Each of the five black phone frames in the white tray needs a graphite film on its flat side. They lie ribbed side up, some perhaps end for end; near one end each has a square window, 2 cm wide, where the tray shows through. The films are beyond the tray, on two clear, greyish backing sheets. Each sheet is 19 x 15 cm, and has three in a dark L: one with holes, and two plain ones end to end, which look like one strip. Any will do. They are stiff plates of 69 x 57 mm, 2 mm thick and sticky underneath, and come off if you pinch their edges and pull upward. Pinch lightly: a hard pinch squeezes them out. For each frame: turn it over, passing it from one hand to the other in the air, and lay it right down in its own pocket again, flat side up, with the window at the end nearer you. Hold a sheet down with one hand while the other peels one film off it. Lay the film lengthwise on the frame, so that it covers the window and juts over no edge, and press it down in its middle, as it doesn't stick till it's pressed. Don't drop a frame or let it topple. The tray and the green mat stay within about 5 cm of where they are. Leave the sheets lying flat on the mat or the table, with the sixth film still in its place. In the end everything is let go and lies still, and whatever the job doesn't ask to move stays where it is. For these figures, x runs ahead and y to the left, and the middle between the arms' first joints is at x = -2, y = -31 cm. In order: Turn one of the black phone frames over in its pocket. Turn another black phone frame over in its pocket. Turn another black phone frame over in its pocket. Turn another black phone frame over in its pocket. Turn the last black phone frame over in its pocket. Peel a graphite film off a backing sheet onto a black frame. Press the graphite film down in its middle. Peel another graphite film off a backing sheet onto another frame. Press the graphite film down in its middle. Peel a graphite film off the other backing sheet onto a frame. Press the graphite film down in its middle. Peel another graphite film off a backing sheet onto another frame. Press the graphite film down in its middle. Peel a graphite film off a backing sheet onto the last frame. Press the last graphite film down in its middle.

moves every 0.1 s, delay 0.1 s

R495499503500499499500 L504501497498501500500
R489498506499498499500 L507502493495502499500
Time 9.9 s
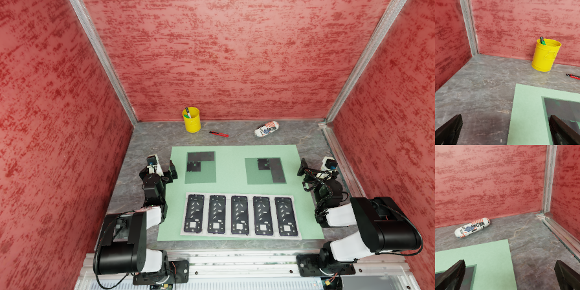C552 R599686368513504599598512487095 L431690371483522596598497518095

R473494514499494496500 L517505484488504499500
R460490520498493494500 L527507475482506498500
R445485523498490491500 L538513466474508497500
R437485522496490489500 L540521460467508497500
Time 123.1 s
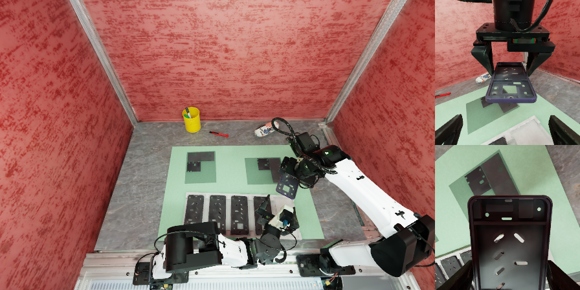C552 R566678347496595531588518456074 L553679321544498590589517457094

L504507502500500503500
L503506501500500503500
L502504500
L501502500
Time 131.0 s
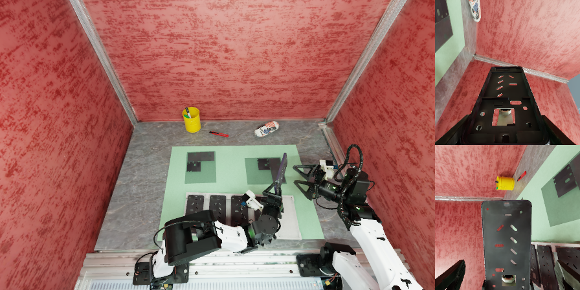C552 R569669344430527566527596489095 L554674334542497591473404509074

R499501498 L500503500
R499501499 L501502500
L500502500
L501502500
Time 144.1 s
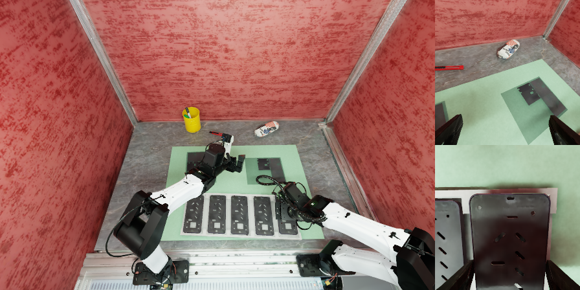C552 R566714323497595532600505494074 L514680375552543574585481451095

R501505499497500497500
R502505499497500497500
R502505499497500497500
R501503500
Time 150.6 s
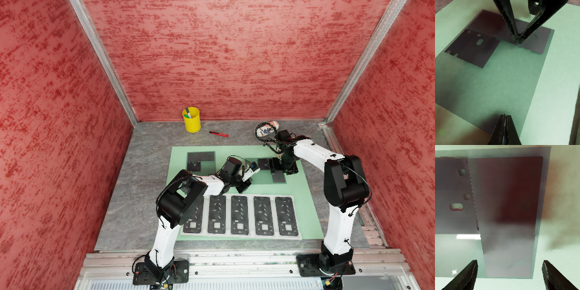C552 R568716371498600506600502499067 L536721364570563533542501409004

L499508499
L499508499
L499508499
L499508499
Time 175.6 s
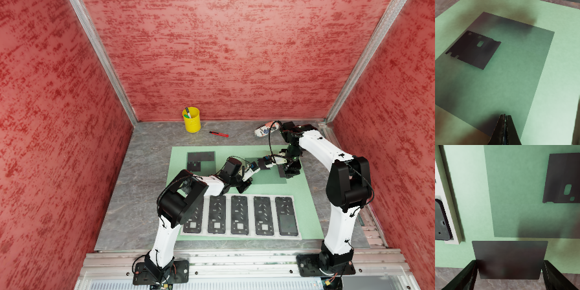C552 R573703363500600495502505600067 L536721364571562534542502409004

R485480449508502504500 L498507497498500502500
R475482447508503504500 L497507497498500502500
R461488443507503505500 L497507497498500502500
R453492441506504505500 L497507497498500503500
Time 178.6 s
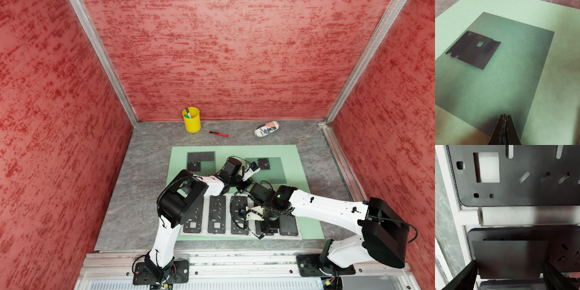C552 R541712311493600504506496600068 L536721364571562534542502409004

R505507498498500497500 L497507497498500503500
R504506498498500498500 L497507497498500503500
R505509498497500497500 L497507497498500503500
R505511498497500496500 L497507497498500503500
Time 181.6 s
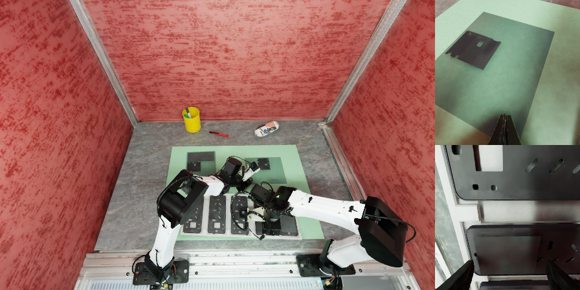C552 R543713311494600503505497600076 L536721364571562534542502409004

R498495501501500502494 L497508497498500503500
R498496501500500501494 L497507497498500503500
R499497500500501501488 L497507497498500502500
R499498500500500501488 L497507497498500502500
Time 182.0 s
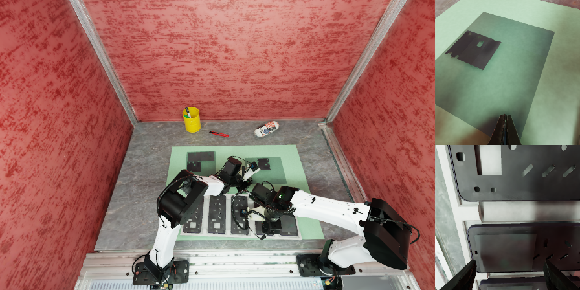C552 R543712311493600504505496600068 L536721364571562534542502409004

R499498500500500500488 L497507497498500502500
R499498500500500500488 L497507497498500503500
R499499499500501500488 L497507497498500503500
R500501499499501499488 L497507497498500503500
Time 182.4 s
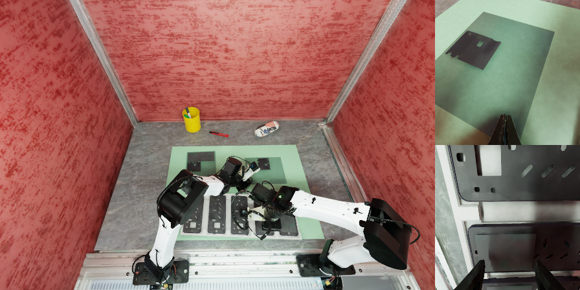C552 R543712311493600504505496600049 L536721364571562534542502409004

R501505499498501498488 L497507497498500503500
R503510498497501496488 L497507497498500502500
R503512497496500495488 L497507497498500502500
R503512497497500496488 L497507497498500503500
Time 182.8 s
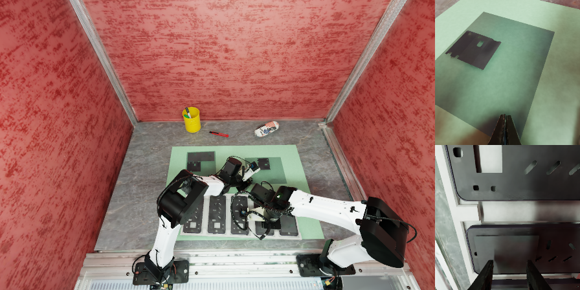C552 R543714311496600502505498600031 L536721364571562534542502409004

R501508498498500497488 L497507497498500503500
R500507499499500499488 L497507497498500503500
R500508499499501499490 L497507497498500502500
R500511500499501499493 L497507497498500502500
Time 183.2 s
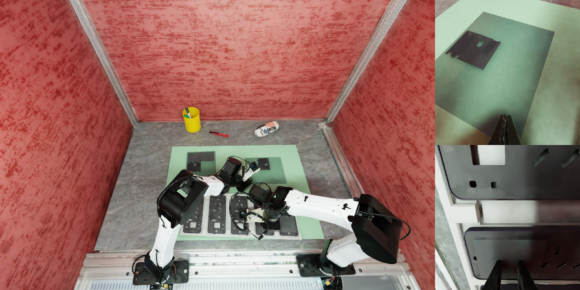C552 R544716310499600500505500600012 L536721364571562534542502409004

R500513499 L497507497498500503500
R501514499 L497508497498500503500
R502515499 L497507497498500503500
R502516499 L497507497498500503500
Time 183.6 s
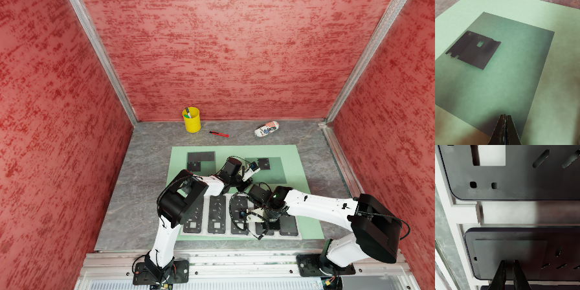C552 R544716310499600500505501600005 L536721364571562534542502409004

R502516499 L497507497498500503500
R502515498 L497507497498500502500
R502515498 L497507497497500502500
R502516499 L497507497498500502500
R502515499 L497507497498500503500
R502516499 L497507497498500503500
R502516499 L497507497498500503500
R502515498 L497507497498500503500
R502516498 L497507497498500503500
R502516499 L497507497498500502500
R502511499 L498505498497500502500
R501507499 L499503498498500503500
R501500499 L499498500498500503500
R501492499 L500492500498500503500
R500481500 L500481500
R501471499 L500470500
R502464498 L500456500
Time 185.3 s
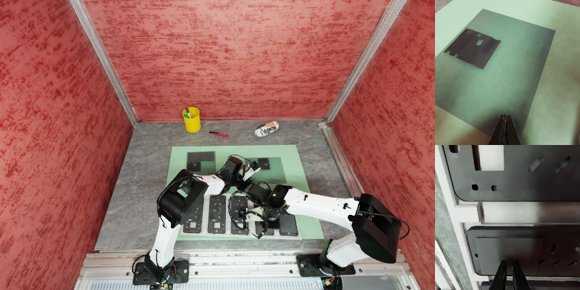C552 R543713311499600499505501600005 L536721364569564533543500410004

R505460497 L500443500
R501466502501501502500 L498436503502499498540
R498473507501502504500 L498433508504498496540
R486484523502505511500 L483445512500491499540
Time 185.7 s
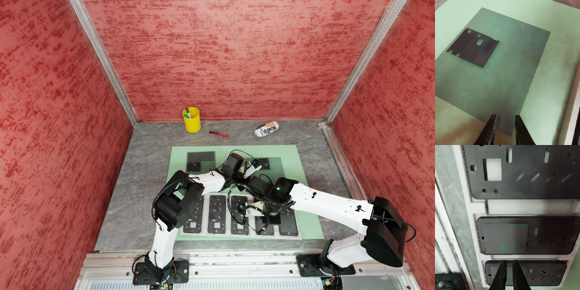C552 R541702312496600501506499600005 L535715363566569530543498410033

R473490537504507518500 L468458516495485502535
R456494553507509527500 L447468522489476506525
R443496563509509532500 L431472529485469508508
R434495571511509536500 L422472531483465510500
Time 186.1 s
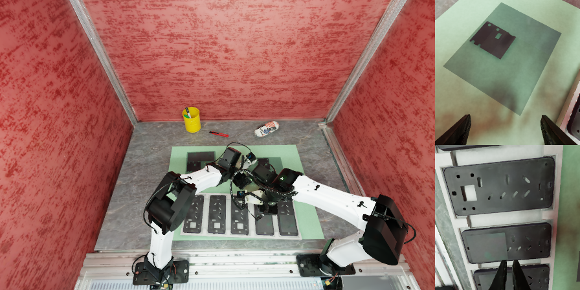C552 R536700323482598505516498599005 L526712366557576532556493417077

R429491575513510539500 L419473528481463511500
R427487578514511541500 L419475524480463512500
R427484579514511542500 L418482520478463513500
R430481576514510541500 L416493517475463514500
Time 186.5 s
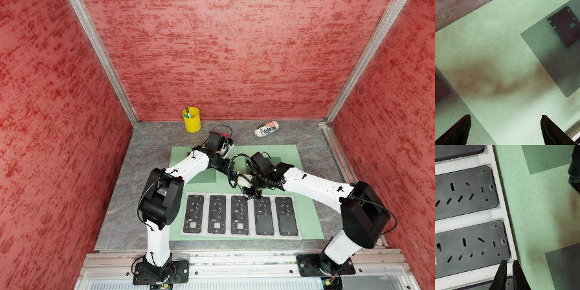C552 R519703343455587517528496596005 L502706377535587534583489445077

R435478571514510539500 L414501512472462515500
R448481555512508532500 L419502506473465514500
R459484543511506527500 L426498502476468513500
R473492528509503519500 L445499496481476510500
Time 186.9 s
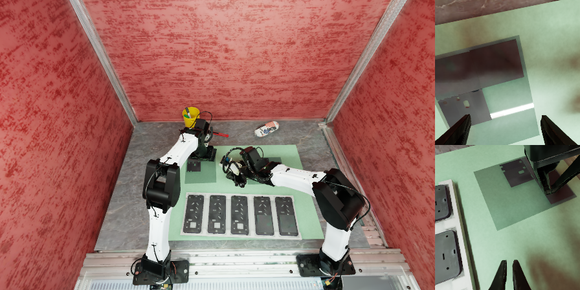C552 R504705361434570529539498592005 L478709386512597520598492482077

R482499519507502514500 L460501492486482508500
R489502512505501510500 L477507488490490505500
R493504508504501507500 L487509490495494503500
R496503505503501505500 L493505495499497501500
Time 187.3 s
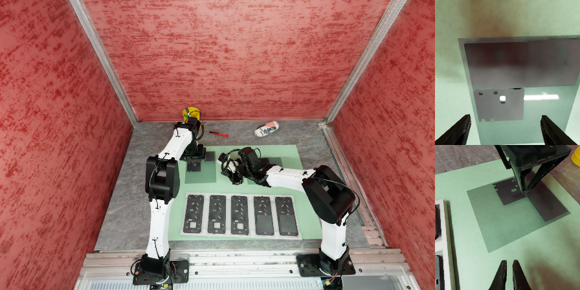C552 R499707366428561534541498591005 L466714385502600506600498500077

R497501504502500504500 L494502498
R498499503502500504500 L495495502
R498500503501500503500 L496491504503498500500
R498500503501501503500 L496490503
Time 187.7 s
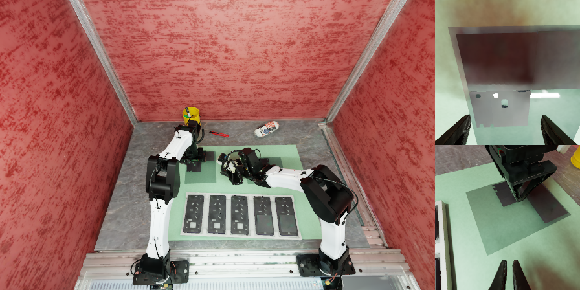C552 R499707366427560534541497591005 L466717384501600505600499500077

R499500503501501503500 L496490502
R499500502 L496490501
L496490501
L497490501
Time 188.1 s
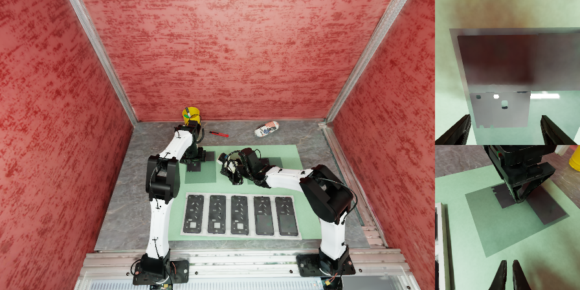C552 R499707367427558535541497591005 L466717384501600505600499501077

L498490501
L498491501
L498491501
L498491501
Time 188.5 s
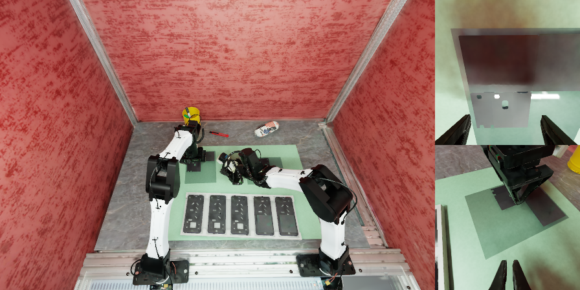C552 R499706367426557536542497591005 L466717384501600505600499501077

L498491501
L499491501
L500492501
L501495501
hold
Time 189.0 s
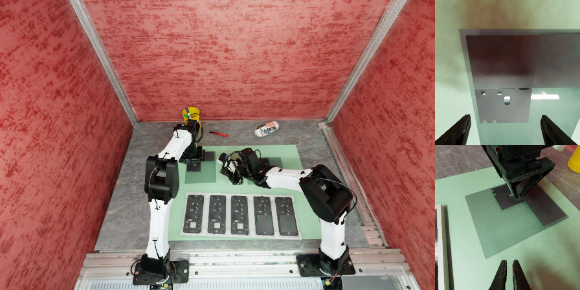C552 R499706367426557536542497591005 L465715384501600506600499502077

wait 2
L500502501
L500503500
L500507500499500500500
L500511499498500500500
L499515498497500501500
L499518497496500501500
L499520497496500501500
L499523496495500501500
L499526495494500501500
L498527495494500502500
L498528494494500502500
L499528494494500502500
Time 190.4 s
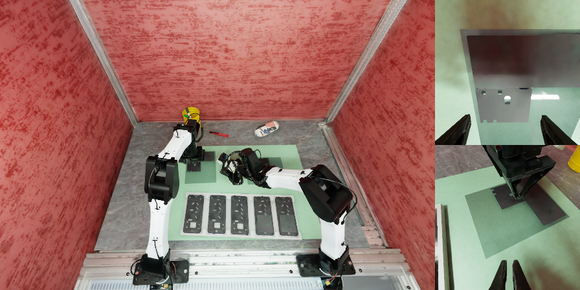C552 R499707367426557535542498591005 L465716384500600506600499502077

L499526495494500501500
L499526495494500501500
L499526495494500501500
L500524495494500501500
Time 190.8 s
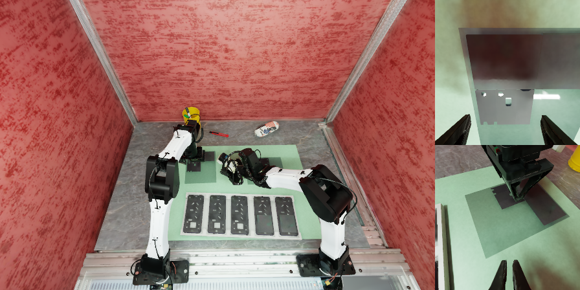C552 R499707367426557535542498591005 L465717384500600505600500502077

L500522495495500501500
L500519496496500501500
L500511498498500500495
L500504499499500500495
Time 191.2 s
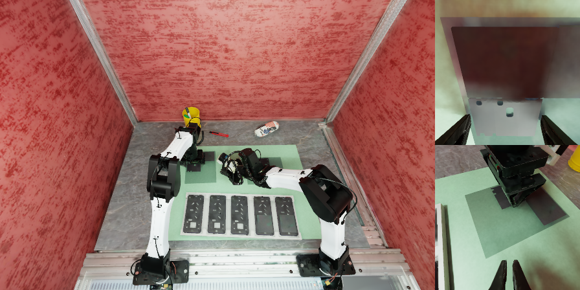C552 R499707367426557535542498591005 L465721383499600501600501502076

L500503499500500500494
L500503498499500500494
L500503498499500500494
L500503498499500500494
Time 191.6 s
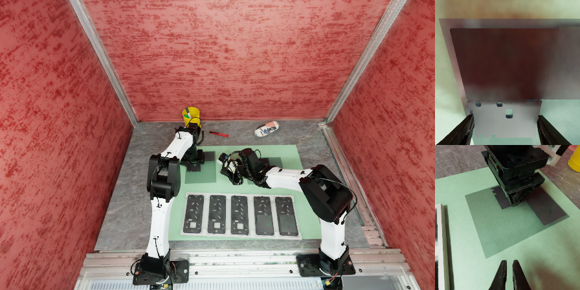C552 R499707367426557535542498591005 L465721383499600501600500502069

L500503498499500500495
L500503498499500500495
L500503498499500500495
L500503498499500500507
L500503498
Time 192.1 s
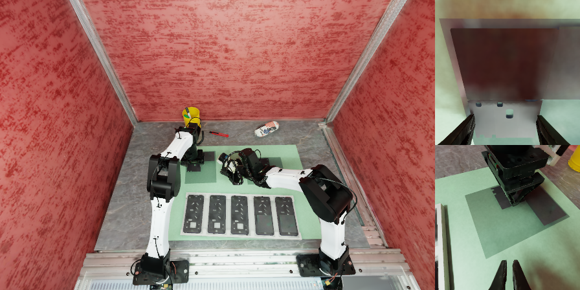C552 R499707367426557535542498591005 L465722383499600501600500502067

L500503498
L500503498
L499503498
L500502498
L500503498
L500503498
L500501499
L500500499
L500495500501500500500
L500491501502500500500
L500486502503500500500
L500482503504500499500
L500480503505500499500
L501479503505500499500
L501479503505499499500
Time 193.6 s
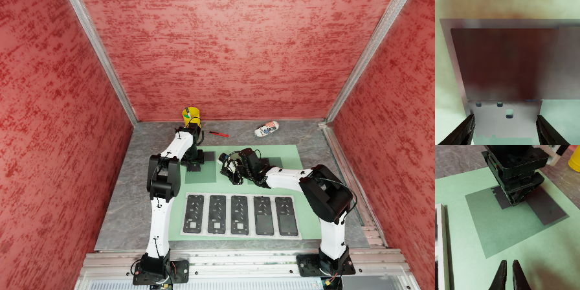C552 R499707367426557535542498591005 L465721383500600502600500502067

L502479502505498499500
L505479500505496499500
L507479498504493499500
L510479495504490499500
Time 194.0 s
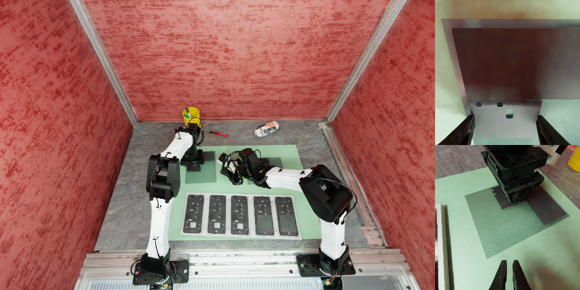C552 R499707367426557535542498591005 L465721383499600503600500504068

L514479493503488499500
L517480492503487498500
L519480492504486498500
L519480492504487497500
